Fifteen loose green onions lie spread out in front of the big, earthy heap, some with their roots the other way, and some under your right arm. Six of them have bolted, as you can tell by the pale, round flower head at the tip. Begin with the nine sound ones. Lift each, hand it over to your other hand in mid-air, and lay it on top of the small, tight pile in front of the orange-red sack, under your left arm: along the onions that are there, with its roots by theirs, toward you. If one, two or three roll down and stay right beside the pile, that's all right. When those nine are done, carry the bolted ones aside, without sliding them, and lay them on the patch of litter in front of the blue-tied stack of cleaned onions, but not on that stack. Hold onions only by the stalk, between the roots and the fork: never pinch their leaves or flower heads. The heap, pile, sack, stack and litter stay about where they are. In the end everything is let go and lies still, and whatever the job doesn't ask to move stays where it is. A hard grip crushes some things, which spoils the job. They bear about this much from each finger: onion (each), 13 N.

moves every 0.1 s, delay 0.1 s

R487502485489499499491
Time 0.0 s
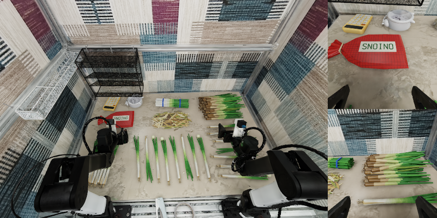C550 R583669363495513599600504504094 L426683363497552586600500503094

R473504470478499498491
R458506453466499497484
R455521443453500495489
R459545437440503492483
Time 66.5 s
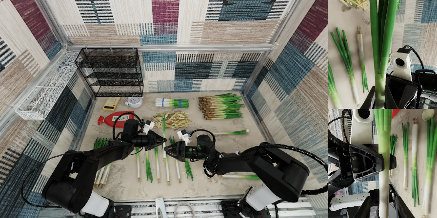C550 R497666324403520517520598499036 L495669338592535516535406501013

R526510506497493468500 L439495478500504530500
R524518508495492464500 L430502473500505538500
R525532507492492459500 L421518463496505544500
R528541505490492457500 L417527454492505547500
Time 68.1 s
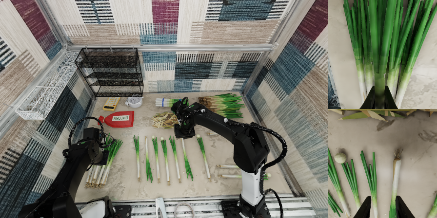C550 R517681348489599503599511508036 L410683318479596517598522499013

R514508493496499489500 L495497493498504504500
R510507493496500492500 L498498492497502502500
R507507493496500493500 L498498491497502502500
R506507493496500494500 L499499490497501501500
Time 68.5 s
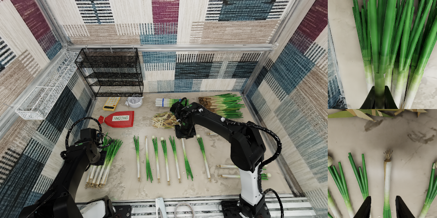C550 R520682348496600503600504508036 L407683319476595518597525497013

R505507494496500495500 L500499490497501501500
R504505495497500496500 L500500491497500500500
R503503498 L500502492497500500500
L500502495
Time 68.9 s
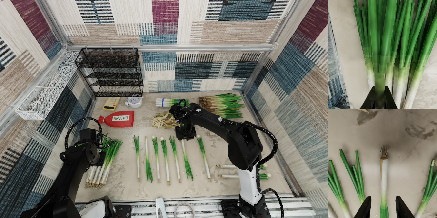C550 R521684346501600499600499509036 L407682318475595517596527495013

L500501497
hold
hold
hold
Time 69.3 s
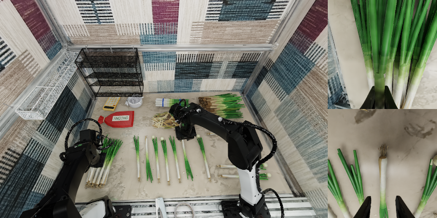C550 R521684346501600499600499509036 L407683316475596516596526494013

hold
R499506499 L500503501
R499513499 L499507501
R499524498 L498512502
R500534496 L497514504
R500537497 L496514506
R499534499 L496514506
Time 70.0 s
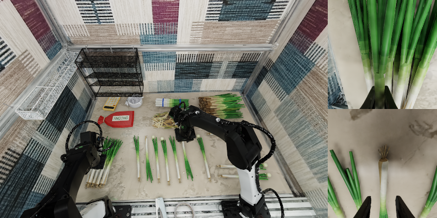C550 R521689345502600498600498510036 L407686315475596515596526495013

R497525502 L497511506
R497518502 L498509507
R498511501 L499506507
R500508499 L499504506
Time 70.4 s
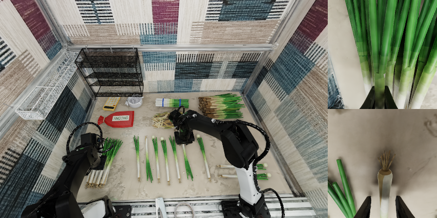C550 R521696346502600499600498510036 L406689315474595515596527495013

R501507498 L499503505
R502507497 L500503504
R502506497 L500503504
R502506497 L500503503
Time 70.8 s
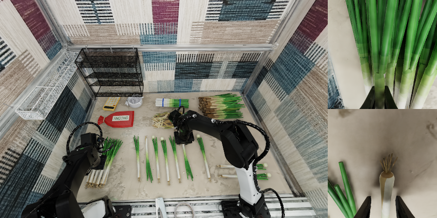C550 R521697346501600500600499510036 L406689316474595516596527495013

R502505498 L500503503
R501503499 L501502502
L501501502
hold
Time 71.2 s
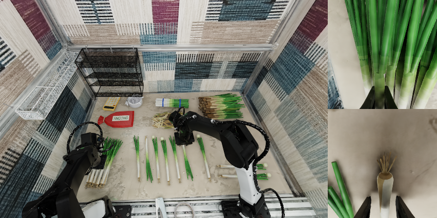C550 R521698345501600499600499509036 L406690316474595516596527495013

hold
hold
hold
R501501499500499500486 L501500500500500499509
R501501499500499500486 L501500500500500499509
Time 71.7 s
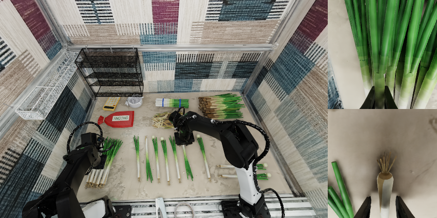C550 R521698345501600499600499509033 L406690317474595516596527495014

R503501500500499499481 L500500500500500500505
R504501500500500499488
R502487499500500499494 L501491500
R501475498 L503483500
